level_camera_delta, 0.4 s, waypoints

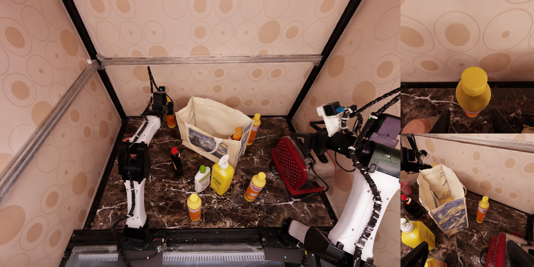R 352 447 387, -46 41 79, 86 0 50, 95. L -196 668 760, -3 50 87, 100 1 3, 51. Camera 881, 0 77 64, 100 0 0

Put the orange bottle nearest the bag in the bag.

R500500500 L503466505511502499501
